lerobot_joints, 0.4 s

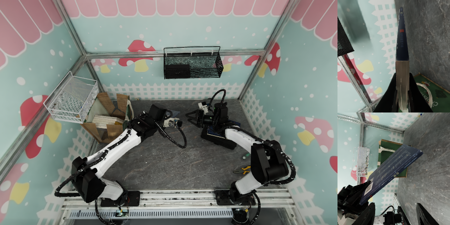R joints 13 91 57 13 -54 60, 376 -73 230, 33 91 -23, 12 -28 -95, 56. L joints -40 82 76 -32 -18 74, 356 75 270, 77 -23 -60, -59 12 -80, 9. Camera -129 47 890, 64 0 -77, -1 -100 0
{"right_j1.pos": 13.5, "right_j2.pos": 91.3, "right_j3.pos": 56.5, "right_j4.pos": 13.0, "right_j5.pos": -54.2, "right_j6.pos": 60.0, "right_grip.pos": 60, "left_j1.pos": -40.5, "left_j2.pos": 82.4, "left_j3.pos": 76.1, "left_j4.pos": -31.6, "left_j5.pos": -17.8, "left_j6.pos": 73.6, "left_grip.pos": 10}

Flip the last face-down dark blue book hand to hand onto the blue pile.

{"right_j1.pos": 13.1, "right_j2.pos": 86.1, "right_j3.pos": 39.4, "right_j4.pos": 34.9, "right_j5.pos": -48.7, "right_j6.pos": 18.4, "right_grip.pos": 60, "left_j1.pos": -34.2, "left_j2.pos": 105.4, "left_j3.pos": 111.7, "left_j4.pos": -72.1, "left_j5.pos": -2.4, "left_j6.pos": 86.1, "left_grip.pos": 0}
